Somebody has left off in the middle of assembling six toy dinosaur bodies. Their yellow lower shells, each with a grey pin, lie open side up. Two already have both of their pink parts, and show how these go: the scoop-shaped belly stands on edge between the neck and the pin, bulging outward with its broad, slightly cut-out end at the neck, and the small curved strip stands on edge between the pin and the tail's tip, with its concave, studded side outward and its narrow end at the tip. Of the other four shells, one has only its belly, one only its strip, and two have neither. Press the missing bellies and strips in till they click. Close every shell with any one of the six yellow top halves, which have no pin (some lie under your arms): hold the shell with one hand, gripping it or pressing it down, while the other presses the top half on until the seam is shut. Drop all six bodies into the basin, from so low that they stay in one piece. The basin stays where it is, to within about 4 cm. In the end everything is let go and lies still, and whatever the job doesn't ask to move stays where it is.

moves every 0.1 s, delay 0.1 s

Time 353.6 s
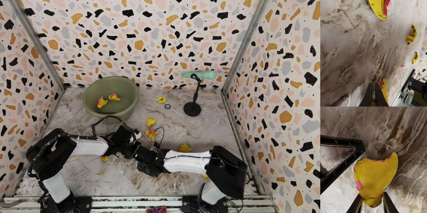C549 R485712332469591529589538474031 L487714349571570508570429491003

R506486497500501500490
R505487498
R504490498
R503491498
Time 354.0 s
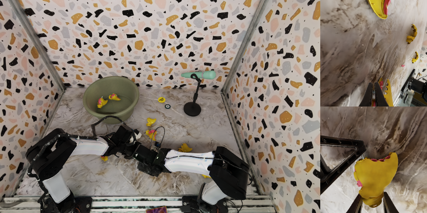C549 R486710332470591529589538474031 L487714349571570508570429491003

R503492498
R502492498
R502493499
R502493499
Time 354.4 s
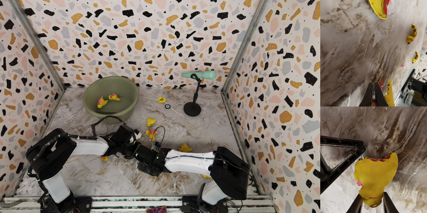C549 R486710332470591529589537474031 L487714349571570508570429491003

R501493499
R499494500
R497496501
R497498501
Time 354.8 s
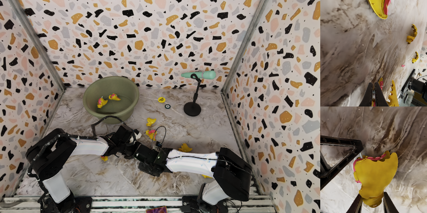C549 R487709331471591529589537473031 L487714349571570508570429491003

R498499501
R498499501
R498499501
R498499501
R498499501
R498499501
R498499501
R498499501
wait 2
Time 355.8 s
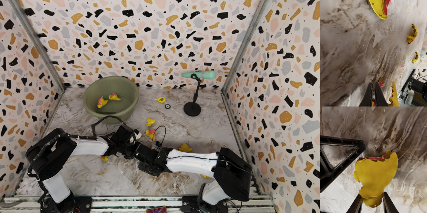C549 R486708332470591529589538473031 L487714349571570508570429491003

hold
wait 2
L500499500500500499514
L500499500500500499513
L501499500500500499509
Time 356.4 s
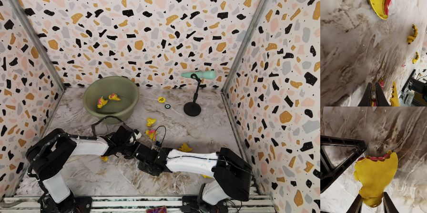C549 R486708332470591529588538473031 L487714349571570508571430491010

L503496501
L503496501
L503496501
R504500498500499499490 L500496499499502500500
R507499497500499497490 L496495498498503501500
R512493497500499496490 L489490499497503502500
R516488498501499496490 L485483501496504502500
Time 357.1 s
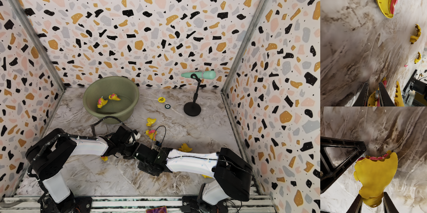C549 R486708332470591529588538473031 L486715349570571508571431492015

R529488500501500493490 L479466501497505502500
R542492502502501490490 L475453499497507502500
R563503504501502485490 L465441495499508501515
R580513502500503481490 L457436492499510500515
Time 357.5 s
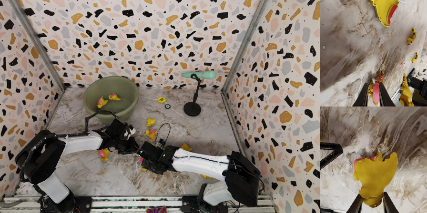C549 R492702333471590532588538472031 L478706353568573507573433493018

R592523500497503478490 L443444490499509499509
R594525498495501477490 L436454489499509498500
R591523501494501479490 L431473490497506497500
R588522502493502480490 L432485491496504496500
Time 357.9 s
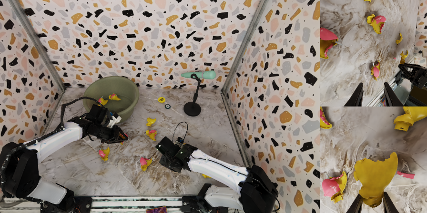C549 R517705337487593534589526463031 L459688358569572511573432489030

R581523501492503483490 L448493491496504495500
R572525499491504485490 L465495491498504495500
R552528493491501489490 L487494490498506495500
R534528490492498492490 L500495490498506495500
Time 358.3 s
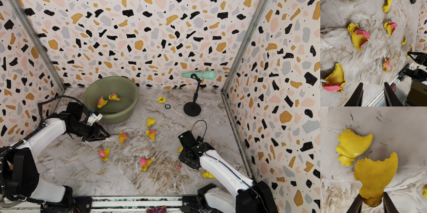C549 R542710341503595531585513450031 L439687359569572513573432493030

R517526488493495494490 L505494492497505496500
R508522488493495496490 L506494494497504496500
R505515491495497497490 L505494495497503496500
R504511491496498497490 L505495495497502496500
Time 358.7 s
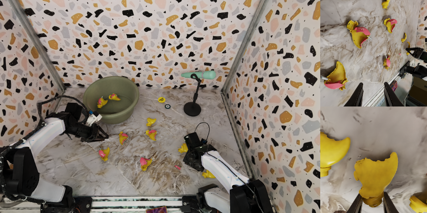C549 R547715340507596527586507450031 L439687358569571511572431491030

R504509491496498498490 L505496496498502496500
R505509490496498498490 L503497497498501497500
R505510489495498498490 L502498498
R504510489495499498490
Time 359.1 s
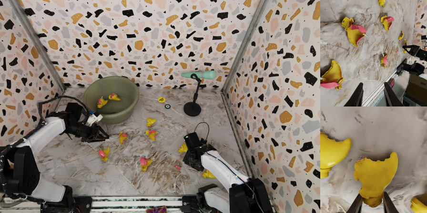C549 R548716340507596527587507451031 L440686357572569508570429491030

R503508491496499498490
R502504494497499499490
R502502496
R501501497
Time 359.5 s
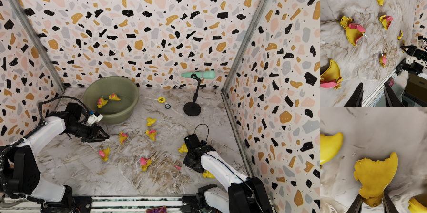C549 R548717338508597524587505452031 L440685357572569508569428491030

R501501497
R501501498
R501501498
hold
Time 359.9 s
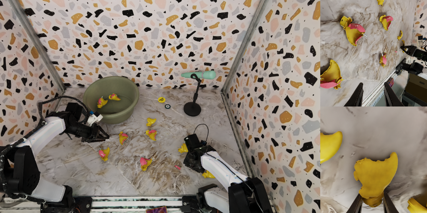C549 R548718338508597524588504452031 L440685357572569508569428491030

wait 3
R500500500500500500514
R500500500500500500512
R500500500500500500511
hold
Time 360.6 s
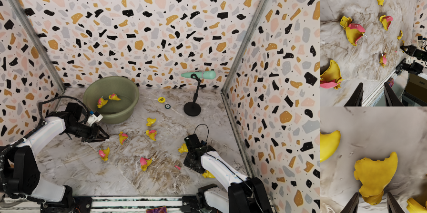C549 R549718337508597523588504452042 L440685357572569508569428491030

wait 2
R501498496498501499500 L507503504498495502493
R502496491496501499500 L515505508496491504493
R502488489496501499500 L537510503494490505500
R501480491497501499500 L555514496492491505500
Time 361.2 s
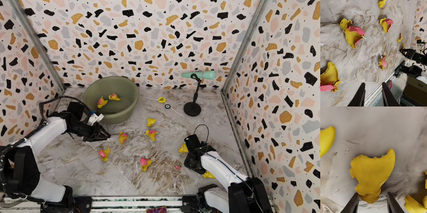C549 R549718335509598520588501452042 L443686358572569509570429495024

R497467498501501500500 L567522490492492504500
R495459503503501501500 L570526491492491503500
R494461504504501501508 L563536491492490503500
R495466504504500501508 L557545491492491503500
